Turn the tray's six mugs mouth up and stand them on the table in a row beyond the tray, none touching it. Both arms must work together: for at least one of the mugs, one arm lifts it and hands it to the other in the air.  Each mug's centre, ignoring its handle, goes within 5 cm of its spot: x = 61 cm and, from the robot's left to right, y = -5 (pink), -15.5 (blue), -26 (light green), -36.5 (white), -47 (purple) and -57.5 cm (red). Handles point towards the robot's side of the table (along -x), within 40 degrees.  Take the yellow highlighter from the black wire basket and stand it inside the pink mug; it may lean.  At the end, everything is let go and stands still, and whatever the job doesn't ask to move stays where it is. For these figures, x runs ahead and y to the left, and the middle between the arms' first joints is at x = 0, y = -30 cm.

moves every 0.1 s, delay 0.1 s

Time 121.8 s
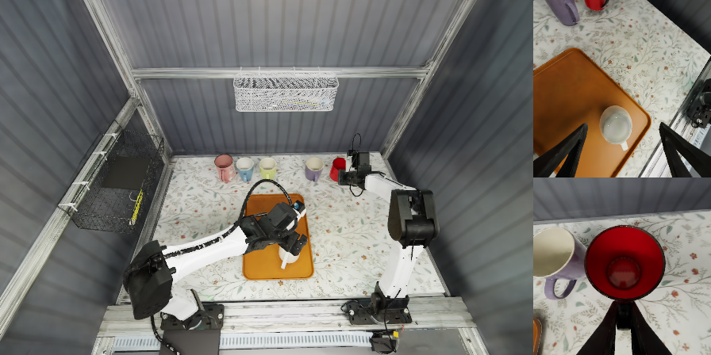C551 R591706419497576565600505499015 L529687340553577537570486430090

R495486514506499498490 L485518494503501512500
R494485514506499498490 L486520494503502512500
R494486515506499498490 L485522493503502512500
R495486514506499499490 L486521493502502511500
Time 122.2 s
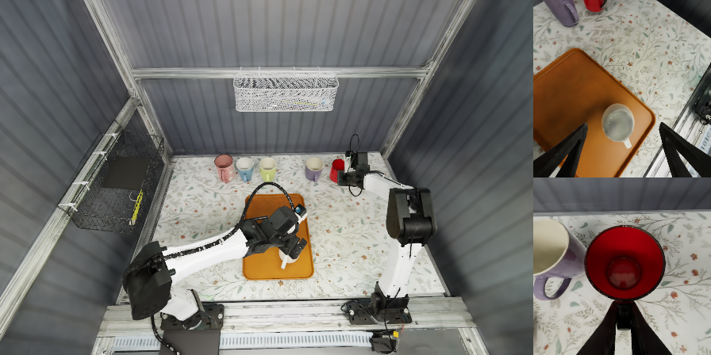C551 R591708420499577563600501501015 L528689339549578538568493427090

R495485513507500500490 L488516495502501509500
R496483512507500501490 L489512498501500508500
R496482512507501501490 L490511498500499507500
R496482513507501501490 L490511498500499506500
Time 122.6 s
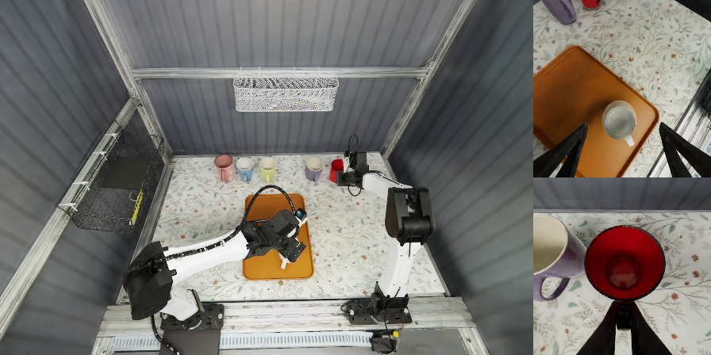C551 R591709420499578563600500502015 L527691338548579538567496425090

R496482513507501501490 L490511498500498506500
R496483512507501501490 L491511498499499506500
R497487509506501501490 L492509498499499505500
R499491507505501501490 L495506499499499503500
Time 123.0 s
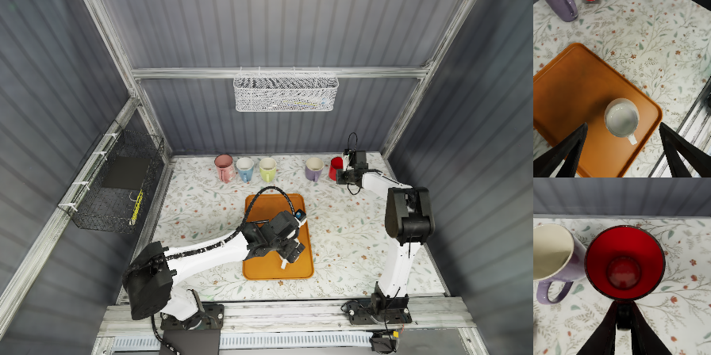C551 R590707422499576565600499502015 L525692338545580539567499426090

R500492505503501501490 L497504499
R500494503 L499503499
R500495502 L500502500
R500497501
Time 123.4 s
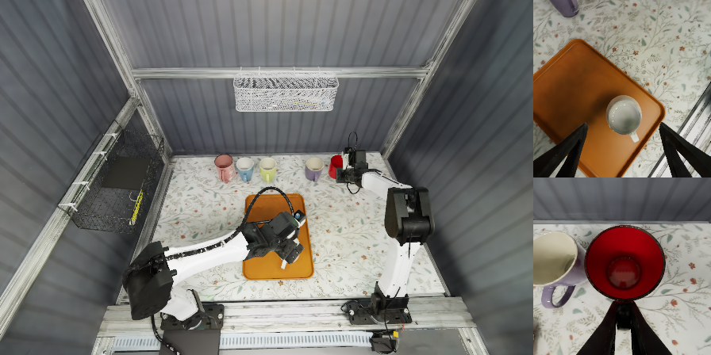C551 R590705423499575567600500501015 L524693338543581539568500426090

R500497501
R500497500
R500497500
R500498500
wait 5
R500502500 L501504500
R500505501 L502507500
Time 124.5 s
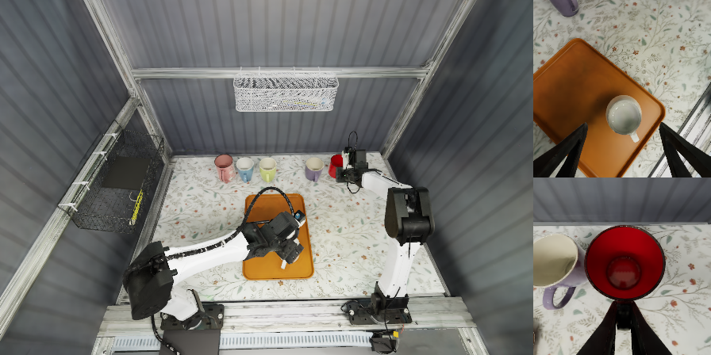C551 R590705423499574567600500501015 L524693338543582539568500426090

R500513502 L504514501
R500520503 L506518503
R500526503 L507523504
R500533501 L509523505501501497500
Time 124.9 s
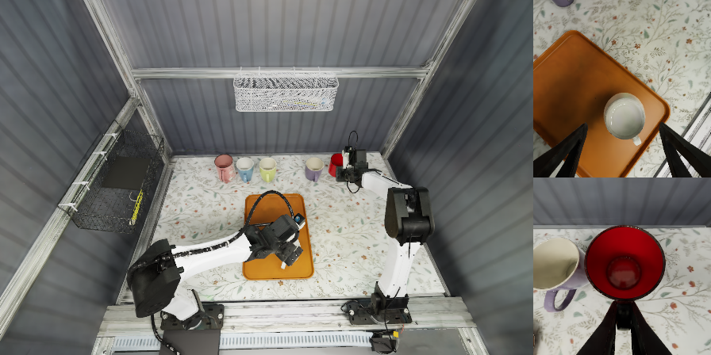C551 R590704425499572569600500501015 L524699338541583538568500426090

R501535497497500500490 L510523506502501496500
R501533494496500500490 L512522508502501496500
R501528492496500500490 L512520508502501496500
R501526493496500500490 L512518508502501496500
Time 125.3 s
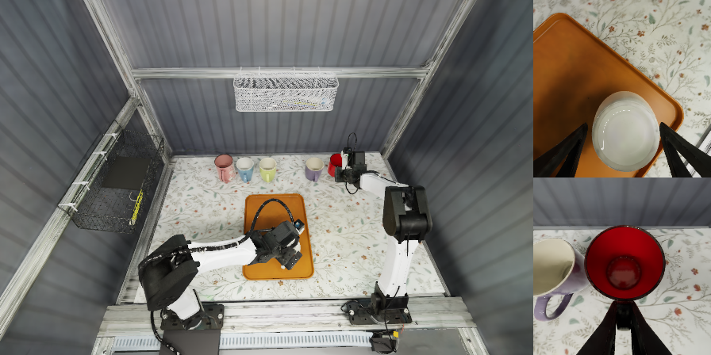C551 R590707426499571570600500501015 L525711338540584537568501426090

R501526492495500500490 L511512506502501495500
R501527491494500500490 L509507506502501495500
R501528490494500500529 L508500505502501496500
R501529490494500500529 L507496504502501496500
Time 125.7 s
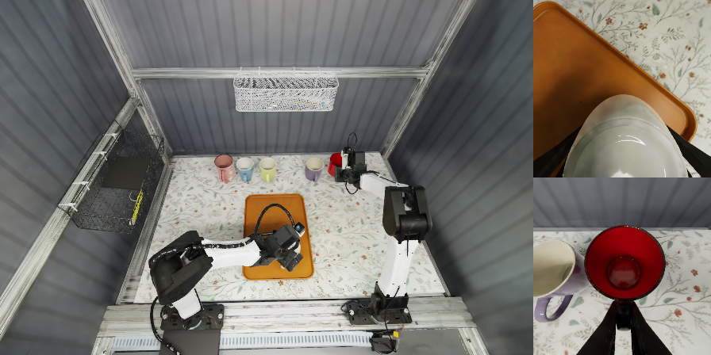C551 R589706427499570571600500501017 L526716339541583538568500426090

R501524487493500500522 L505496504502501497500
R501526479490500500500 L504497503
R501520469488500501500 L503497502501501498460
R501510462489500502500 L503497502501501499460
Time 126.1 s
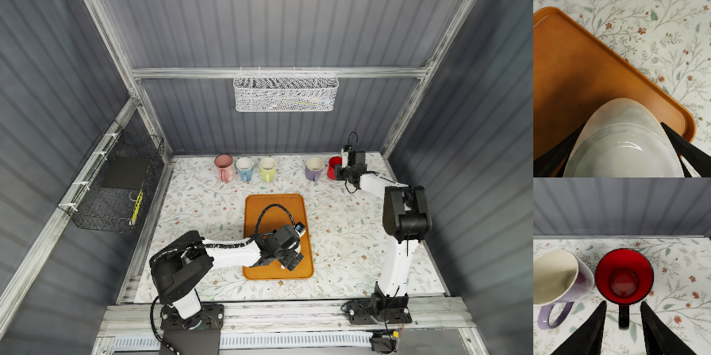C551 R589705428499567574600501501042 L527715339542582539568500426079

R498497457492502507500 L502497502500501499460
R495490455495503513500 L502496502500501499460
R489494454496505519509 L503489502500500499460
R483501456497505523509 L503481502
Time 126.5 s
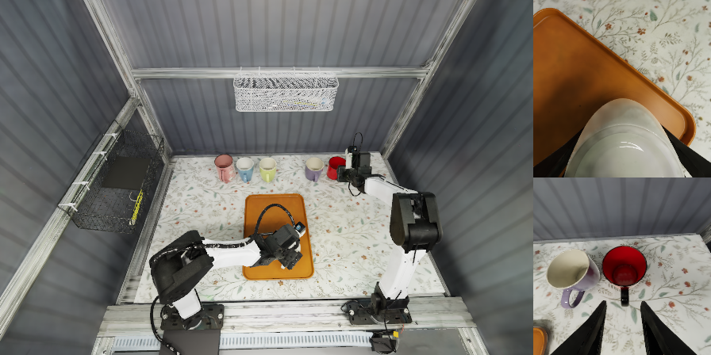C551 R589697421497564577600507498044 L527715339543582538567500426079

R478507458497505526500 L503467502500499497490
R473508460498504528500 L503452503500498495490
R468506461498502529500 L503448508499494488490
R466505463499502529500 L506445515499490481490
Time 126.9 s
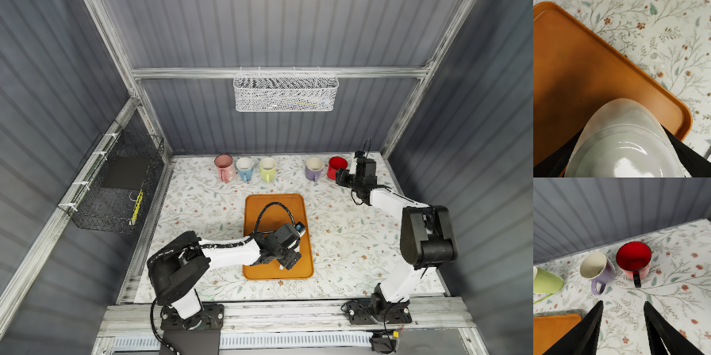C551 R584692411488557581595530493050 L526713338541584536567499426079

R466505464498501530500 L506455526497487476490
R466506464498500530500 L505465533496485474490
R467508465496499530500 L506471541496485471490
R467509465496499530500 L507473544496486469490
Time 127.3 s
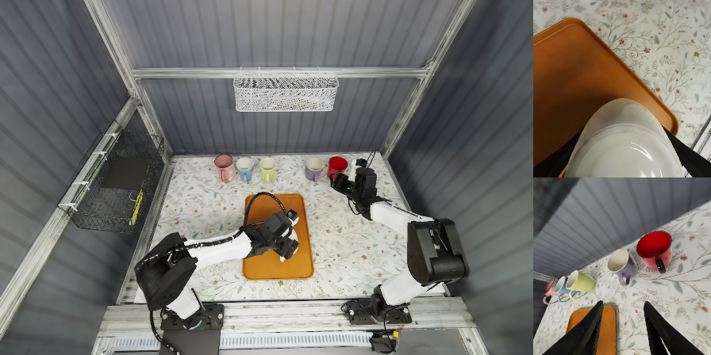C551 R574687403475546585583556494050 L523706345548579538575485435079

R468509466495498529500 L509473547497488468490
R469510467494497528500 L512473548499490468490
R478512475493497521500 L514474536501494474490
R479512476493496521500 L514471536502495474490
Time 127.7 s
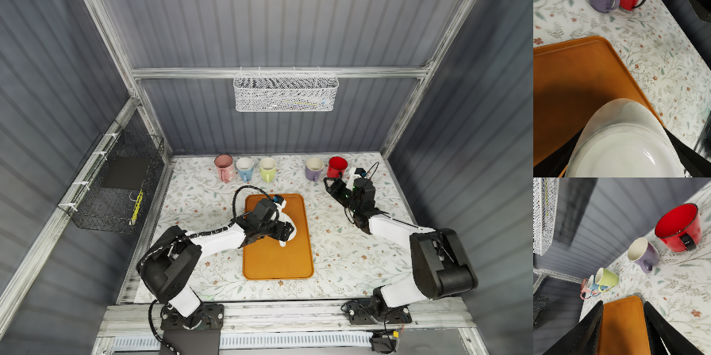C551 R565684395463534586564577497050 L521705359558570542579464450079

R479513474492496521500 L513466539503495473490
R481516474492495518500 L512467537503495475490
R480515475491494518500 L510464543504494474490
R479513476491494520500 L512457546506495471490
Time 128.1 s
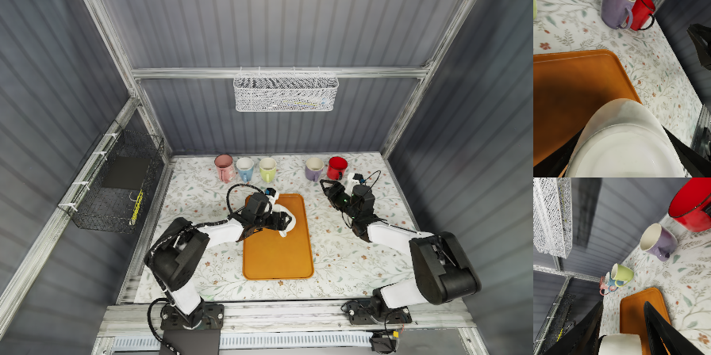C551 R559682390455525586546589499050 L520705368565562544576450459079

R481516477491494516500 L514455542507496473490
R480516476490493518500 L514448547509496471490
R480514477490492519500 L517442549510497469490
R484516480490493515500 L517443543511498473490
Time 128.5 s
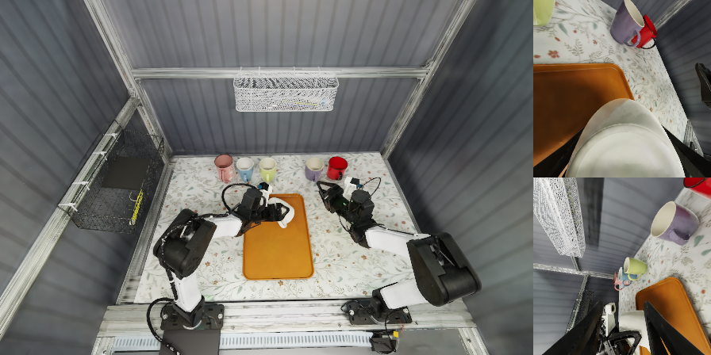C551 R553679386447516583528596499050 L519705378571552547569436467079

R481517483489491516500 L516442544511498471490
R480520485487490518500 L516440544510498469490
R479525488486489518500 L519439546510499465490
R480528490485489516500 L519437545510500464490
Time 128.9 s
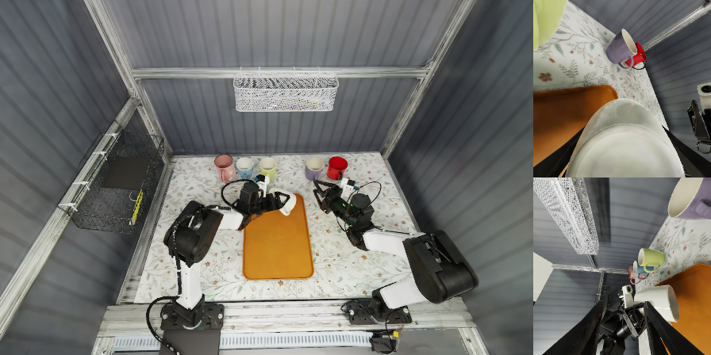C551 R548675384439505579508600500050 L521702390577537552557423471079

R486527491487491510500 L516440531511501471490
R491524491490493505500 L519437524511503471490
R494523492491495502500 L520436520511504471490
R495526493491496500500 L519439520511504473490
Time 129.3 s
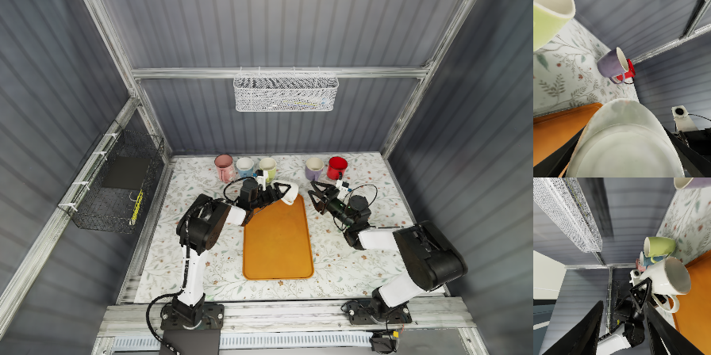C551 R545675383434499575495600496050 L525698399582521554539411475079

R496531494490496498500 L518444515510504475490
R496532494490497497500 L516446510510505477490
R497529494491497496500 L516447507510505479490
R498521495493498497500 L515448506511505480490
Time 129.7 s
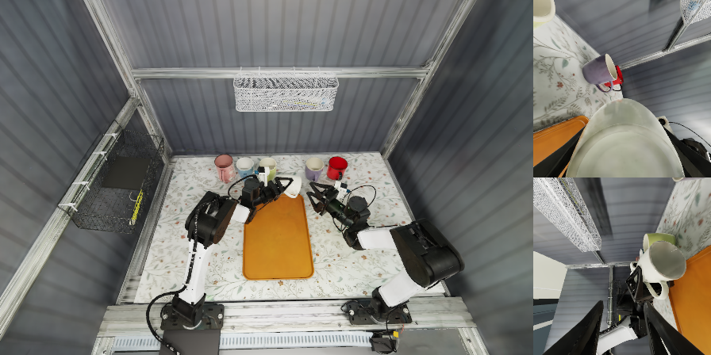C551 R544677382432501574494600493050 L528695403584507553523406477079

R499514498495499498500 L513449504511504482490
R500510499497500498500 L513451502511504483490
R500507500 L514452500510505484490
R501503500 L515453499510505484490
